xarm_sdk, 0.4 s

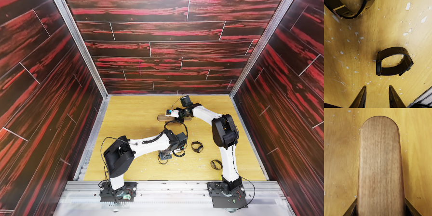R 449 -19 65, 19 61 -77, 97 0 23, 49. L 182 60 79, 14 20 -97, -97 -17 -17, 33. Camera -107 56 889, 62 0 -78, 0 -100 0
right.set_servo_cartesian([448.6, -18.7, 65.1, 163.2, -36.1, 100.0])
right.set_gripper_position(435)
left.set_servo_cartesian([181.9, 59.6, 79.4, -169.8, 9.7, -78.3])
left.set_gripper_position(291)

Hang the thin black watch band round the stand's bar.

right.set_servo_cartesian([448.8, -18.7, 65.0, 163.2, -36.1, 100.0])
right.set_gripper_position(300)
left.set_servo_cartesian([188.2, 56.0, 36.9, -169.6, 9.2, -80.2])
left.set_gripper_position(284)
